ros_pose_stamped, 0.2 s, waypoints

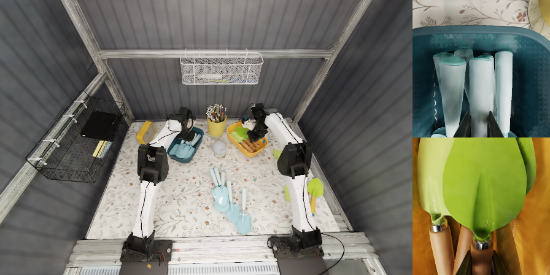R 518 -223 68, 15 4 -99, 53 -85 4, 23. L 546 157 59, 32 -14 -94, -40 -92 0, 19. Camera -49 60 799, 63 -1 -78, -2 -100 -1
right_pose: {position: {x: 0.5178, y: -0.2230, z: 0.0675}, orientation: {x: 0.958, y: 0.276, z: 0.076, w: 0.000}}
right_gripper: {position: 0.0226}
left_pose: {position: {x: 0.5464, y: 0.1573, z: 0.0590}, orientation: {x: 0.963, y: -0.202, z: 0.174, w: 0.034}}
left_gripper: {position: 0.0194}

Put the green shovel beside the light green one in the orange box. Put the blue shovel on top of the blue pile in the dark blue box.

right_pose: {position: {x: 0.5160, y: -0.2239, z: 0.0628}, orientation: {x: 0.959, y: 0.276, z: 0.065, w: 0.000}}
right_gripper: {position: 0.0000}
left_pose: {position: {x: 0.5497, y: 0.1529, z: 0.0597}, orientation: {x: 0.961, y: -0.205, z: 0.183, w: 0.040}}
left_gripper: {position: 0.0000}
